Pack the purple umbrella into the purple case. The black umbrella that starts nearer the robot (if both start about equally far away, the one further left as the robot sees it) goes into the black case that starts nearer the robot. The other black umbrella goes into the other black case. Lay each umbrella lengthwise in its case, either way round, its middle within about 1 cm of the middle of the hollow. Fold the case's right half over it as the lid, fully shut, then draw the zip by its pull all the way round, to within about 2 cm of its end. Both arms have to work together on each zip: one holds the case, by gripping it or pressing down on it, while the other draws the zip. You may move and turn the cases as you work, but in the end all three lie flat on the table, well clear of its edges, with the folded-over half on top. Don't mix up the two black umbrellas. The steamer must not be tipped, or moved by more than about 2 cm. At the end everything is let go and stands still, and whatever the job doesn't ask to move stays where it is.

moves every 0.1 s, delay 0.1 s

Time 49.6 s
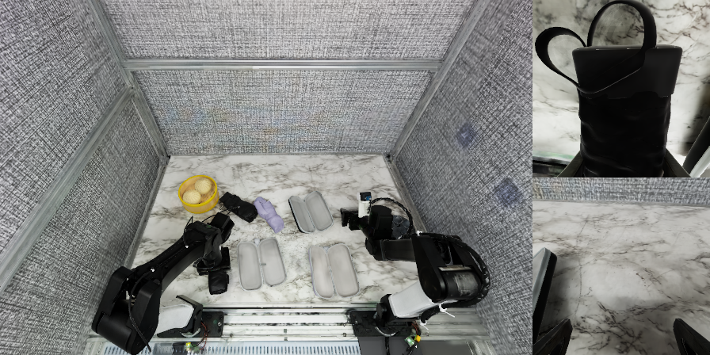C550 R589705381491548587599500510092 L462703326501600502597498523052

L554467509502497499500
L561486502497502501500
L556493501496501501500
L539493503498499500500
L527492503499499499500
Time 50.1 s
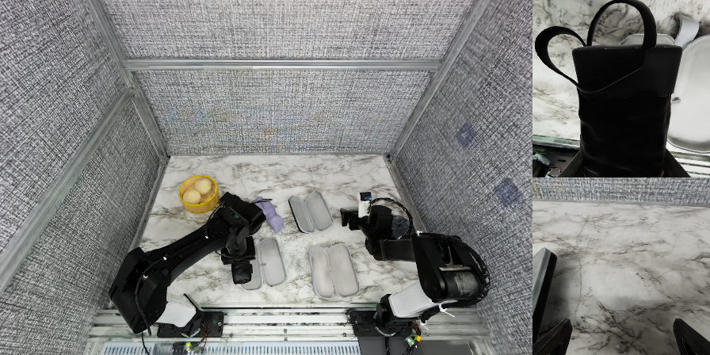C550 R589705381491548587599500510092 L484698328500600501599499517052

L514493501
L507494500
L503495499
L502495499
L502495499
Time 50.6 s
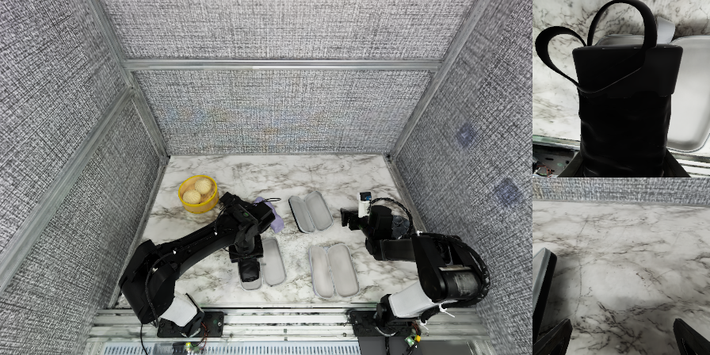C550 R589705381491548587599500510092 L486698329501600501598499519052

L502495499
L502496499
L501497499
L500499498
hold
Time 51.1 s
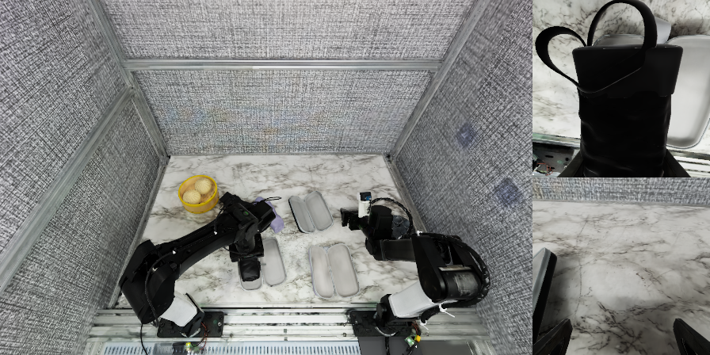C550 R589705381491548587599500510092 L486697328501600500598499519052

hold
hold
hold
L505513504503500498500
L509527508504500497500
L508535506504500497500
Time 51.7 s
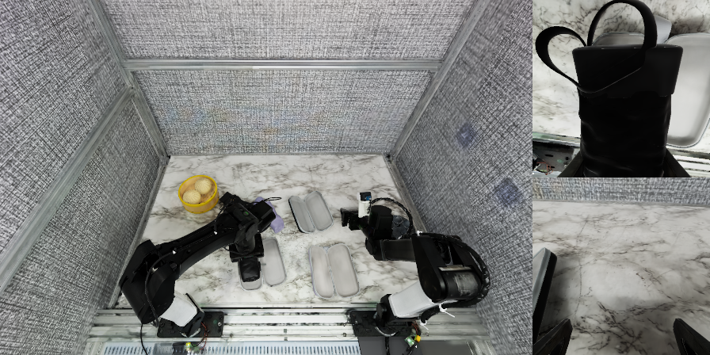C550 R589705381491548587599500510092 L487698329502600501598497518052

L504538504502500499500
L502532503
L501528503502501499500
L499525502
L498523502
